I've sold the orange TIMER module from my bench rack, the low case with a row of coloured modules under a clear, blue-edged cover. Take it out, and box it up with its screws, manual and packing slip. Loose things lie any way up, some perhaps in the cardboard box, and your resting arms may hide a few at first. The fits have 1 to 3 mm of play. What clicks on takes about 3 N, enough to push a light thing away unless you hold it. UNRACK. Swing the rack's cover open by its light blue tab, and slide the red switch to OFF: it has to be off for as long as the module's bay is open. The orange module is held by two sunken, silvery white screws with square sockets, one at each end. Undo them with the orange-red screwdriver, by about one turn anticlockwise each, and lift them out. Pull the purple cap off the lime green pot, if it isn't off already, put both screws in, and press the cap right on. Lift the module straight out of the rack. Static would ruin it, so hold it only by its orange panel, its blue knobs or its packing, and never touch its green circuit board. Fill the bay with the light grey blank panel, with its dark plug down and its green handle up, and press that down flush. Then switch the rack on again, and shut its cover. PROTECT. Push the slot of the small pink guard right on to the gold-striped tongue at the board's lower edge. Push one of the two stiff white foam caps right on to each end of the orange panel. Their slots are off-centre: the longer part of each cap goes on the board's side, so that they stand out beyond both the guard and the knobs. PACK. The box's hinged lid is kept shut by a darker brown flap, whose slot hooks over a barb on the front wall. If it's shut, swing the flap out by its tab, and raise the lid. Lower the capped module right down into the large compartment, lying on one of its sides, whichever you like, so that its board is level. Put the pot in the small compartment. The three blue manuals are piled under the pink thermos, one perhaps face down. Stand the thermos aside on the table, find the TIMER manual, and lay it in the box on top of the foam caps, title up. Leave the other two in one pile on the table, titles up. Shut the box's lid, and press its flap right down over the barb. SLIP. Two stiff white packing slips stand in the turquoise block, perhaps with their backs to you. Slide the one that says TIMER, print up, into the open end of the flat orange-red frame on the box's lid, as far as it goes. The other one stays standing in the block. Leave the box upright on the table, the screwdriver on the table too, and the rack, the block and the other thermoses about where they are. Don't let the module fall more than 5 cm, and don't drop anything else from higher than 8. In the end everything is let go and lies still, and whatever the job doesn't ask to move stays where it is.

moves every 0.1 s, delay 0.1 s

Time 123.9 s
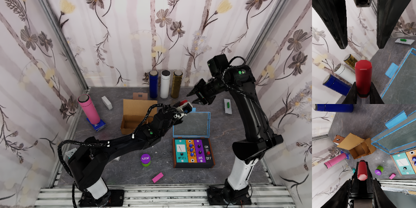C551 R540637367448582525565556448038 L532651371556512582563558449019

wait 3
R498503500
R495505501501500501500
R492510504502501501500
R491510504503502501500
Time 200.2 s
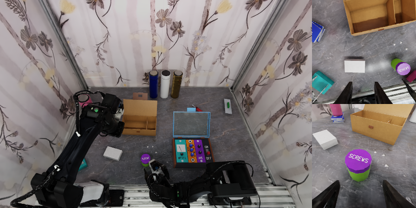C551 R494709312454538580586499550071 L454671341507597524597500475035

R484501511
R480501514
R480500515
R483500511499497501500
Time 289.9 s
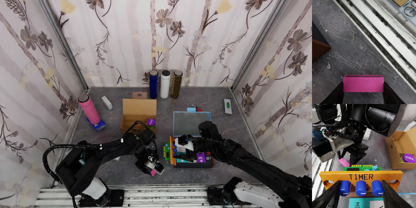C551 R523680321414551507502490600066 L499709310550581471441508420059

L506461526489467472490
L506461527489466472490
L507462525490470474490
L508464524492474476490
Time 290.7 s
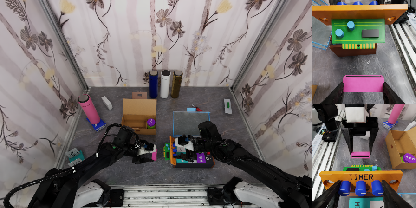C551 R523680321414551506502490600065 L499695323584554503497511401059

L504492500498501495490
L504493499499501496490
L503495499499501497490
L502497499
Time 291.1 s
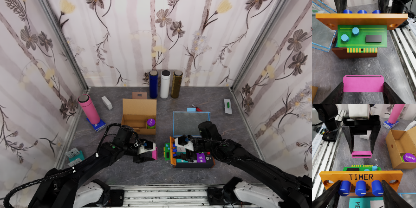C551 R523680321415552506502491600065 L499693323586551503498510400059

L501498499
hold
hold
hold
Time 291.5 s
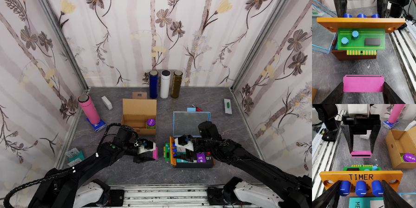C551 R523680321415552507502490600065 L500692323587550502497509400059

hold
L502501501
L505502502
L510502503
L513502504500500500490
L511501504
L512497506
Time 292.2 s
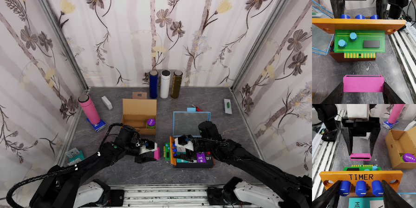C551 R523680321415552507502490600065 L502693323587549500496508400059

L514492506
L514491506
L513491508502498500490
L508494509502497501490
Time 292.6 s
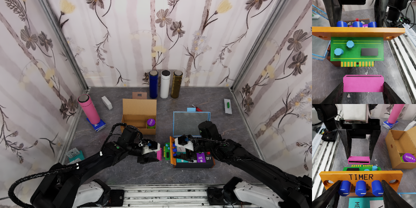C551 R523680321415552507502490600065 L505692322587549499495508400059

L505497508502497501490
L504497507502497501490
L503497507502498501490
L503497506503498501490
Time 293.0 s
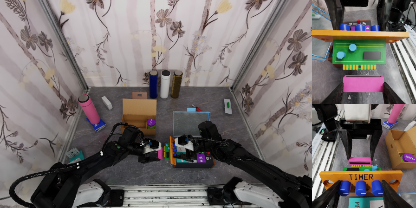C551 R523680321415552507502490600065 L506691323587549500496507400059

L503497506503499501490
L503497506
L502498504
L501500502
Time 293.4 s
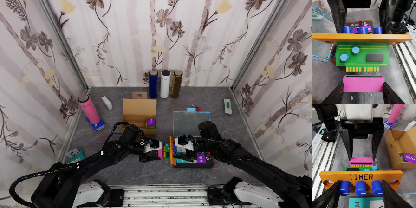C551 R523680321415552507502490600065 L507690324587549502497509400059

hold
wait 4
L501499499
L502499499500500499490
L504498499500500497490
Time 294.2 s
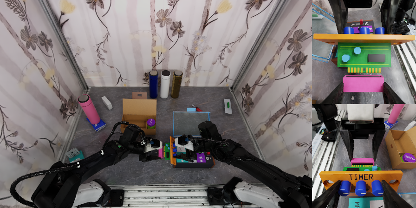C551 R523680321415552507502490600065 L507691324587550502497509400059

L506496499500500496490
L506497499499500496490
L505499497498500497490
L503500498
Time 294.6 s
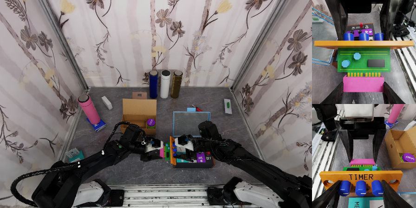C551 R523680322415552507502490599065 L509689324588547502497510401059

L502500498
L500501497
L500501498
L500502498
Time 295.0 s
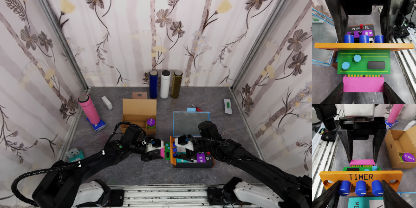C551 R523680322415552507502490599065 L509689324588547502497510401059

L500502498
L500502498
L499502498
L499502498
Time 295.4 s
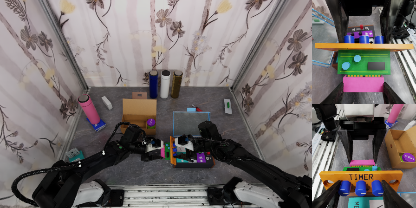C551 R523680322415552507502490599065 L510689324589546503498510401059

L499502498
L499502498
L499502498
L499502498
L499502498
L499501499
L499501499
hold
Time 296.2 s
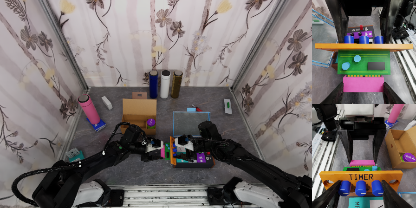C551 R523680321415552507502490600065 L510689324589545502497509400059

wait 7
L501500500
L502499500
L505497500
L508495500
L509494500
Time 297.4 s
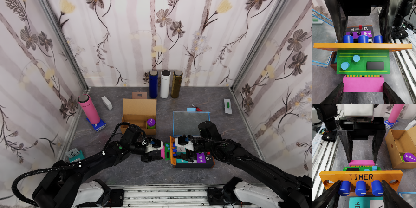C551 R523680321415552506502491600065 L510689323589546502497509400059

L509493501
L507493501
R499498502 L506493502
R499498502 L506493502
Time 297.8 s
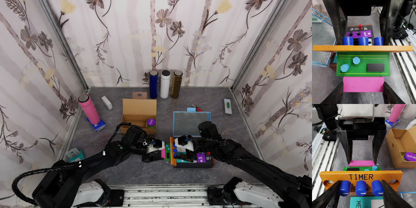C551 R523680321415552506502492600065 L510689323588547502498508400059

R499498502 L506493502
R499498502 L506493502
R499498502 L506493502
R499498501 L506493502
R499498501 L506493502
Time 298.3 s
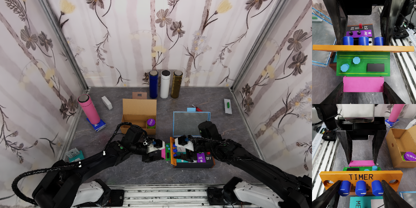C551 R523681321415553506502492600065 L510689323588548502498508400059

R499498501 L506493501
R499498501 L504495501
R499498501 L503497500501501499490
R499498501 L501499500500501499490
R499498501 L500500499500500500490
R499498501 L500500499500500500514
R499498501 L500501499500500500513
L500500499500500500510
